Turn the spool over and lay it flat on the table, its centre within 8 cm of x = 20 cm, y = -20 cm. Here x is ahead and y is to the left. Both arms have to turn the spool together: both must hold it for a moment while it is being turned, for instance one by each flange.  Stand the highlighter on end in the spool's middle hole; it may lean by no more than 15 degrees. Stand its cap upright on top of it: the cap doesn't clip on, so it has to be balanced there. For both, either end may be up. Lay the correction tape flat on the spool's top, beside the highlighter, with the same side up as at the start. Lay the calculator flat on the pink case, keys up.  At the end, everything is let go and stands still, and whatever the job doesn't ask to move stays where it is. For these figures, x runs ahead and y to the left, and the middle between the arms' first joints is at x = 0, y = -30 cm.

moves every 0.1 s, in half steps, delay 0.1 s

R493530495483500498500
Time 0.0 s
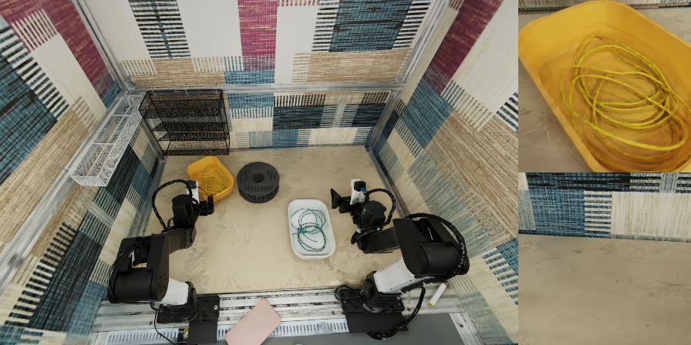C551 R580684377483514598599502517093 L433692376502543590600501497092

R488560490467498493500
R458556489457490487500
R433534493455484483500
R396498506459472479500
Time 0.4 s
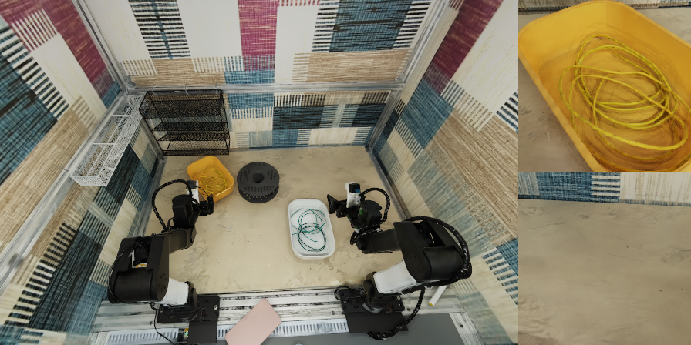C551 R575692374480530593598502521093 L433692376502543590600501497092

R379484511459466474500
R363494507453460471500
R355504500448456467500
R355514496446454463500
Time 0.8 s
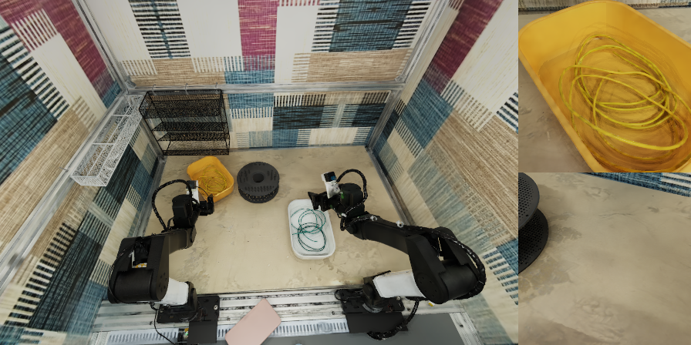C551 R553685378464546581591497542093 L433692376502543590600501497092

R357524491443452460500
R363528485442448456500
R364524482444446455500
R364526484448442458500
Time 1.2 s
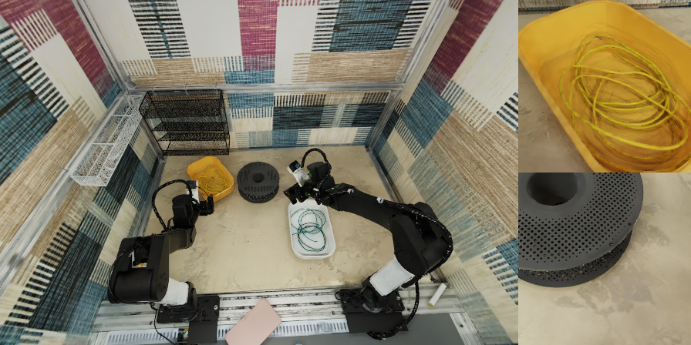C551 R526684381456569558576495565093 L433692376502543590600501497092

R364532482451440460500
R380550483456446465500
R393560482460450467500
R416556486469462476500
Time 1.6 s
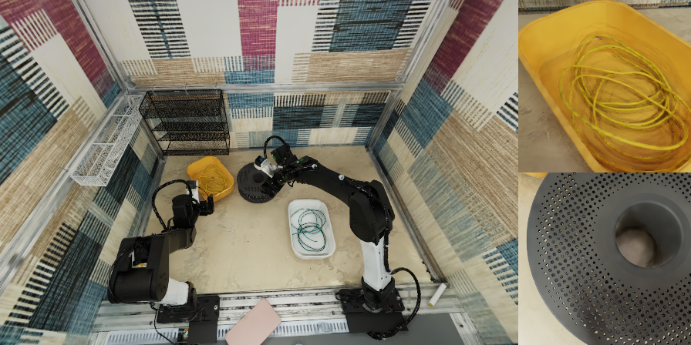C551 R501688386457584532555496584093 L433692376502543590600501497092

R427540496478470485500
R457520491486480491500
R473504492491488496500
R491500482492492498500
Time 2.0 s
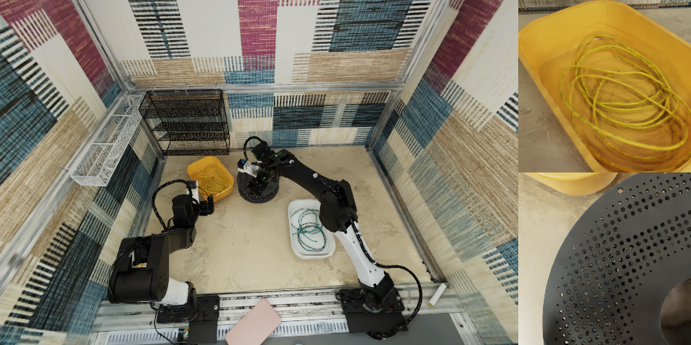C551 R489694389459589521543498590093 L433692376502543590600501497092

R494498485493494499500
R495502482493494499500
R496502484493494499500
R494500485494496501500
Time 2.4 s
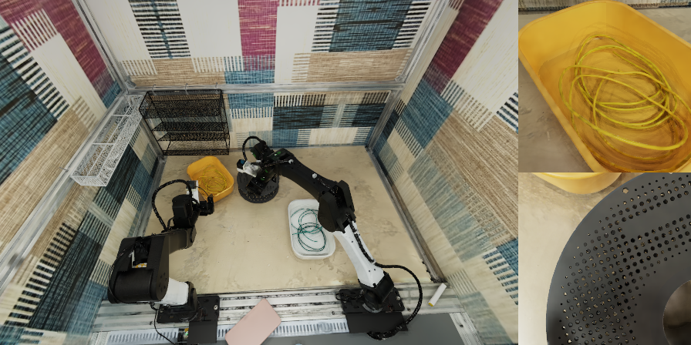C551 R489694389460590520542498591093 L433692376502543590600501497092

R493500488494496501500
R493500488496496500500
R495502491
R498502492
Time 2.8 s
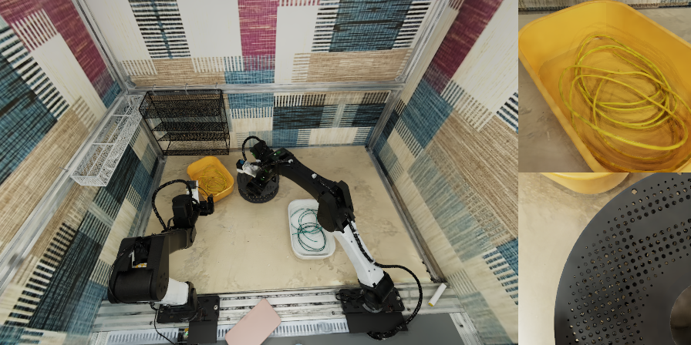C551 R488694388460590518541500591093 L433692376502543590600501497092

hold
hold
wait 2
R499500503502488504500
R496498502504476507500
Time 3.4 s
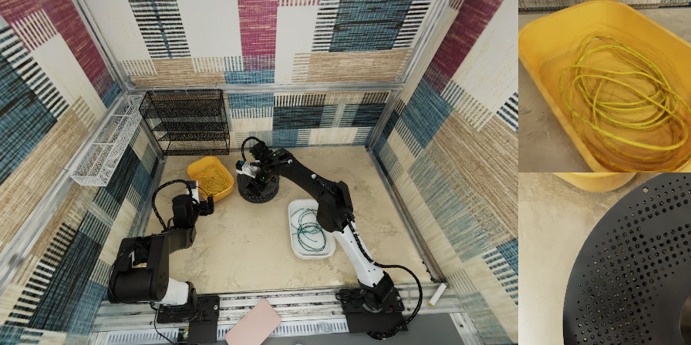C551 R488694387459590516539501592093 L433692376502543590600501497092

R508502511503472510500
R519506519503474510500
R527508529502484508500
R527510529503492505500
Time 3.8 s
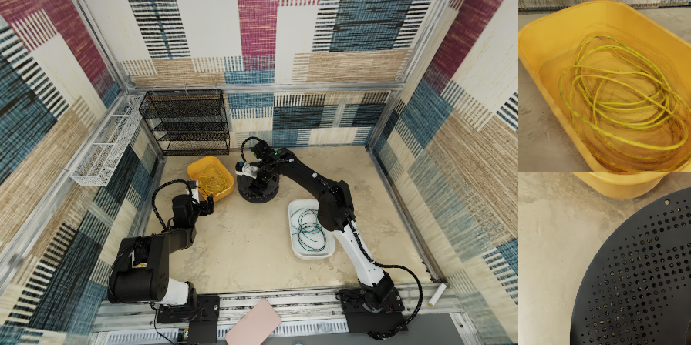C551 R488694387454588512528501596093 L433692376502543590600501497092

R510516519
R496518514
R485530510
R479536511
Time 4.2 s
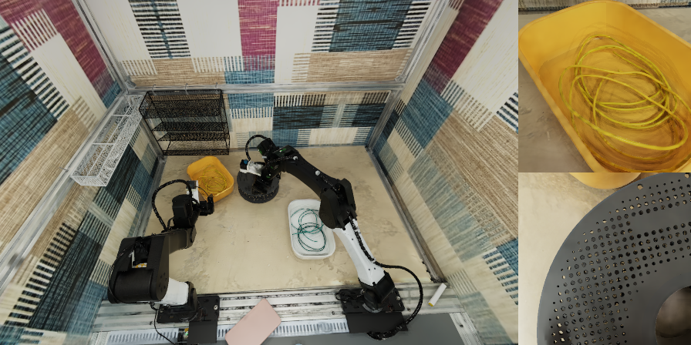C551 R491695390453588511526501597093 L433692376502543590600501497092

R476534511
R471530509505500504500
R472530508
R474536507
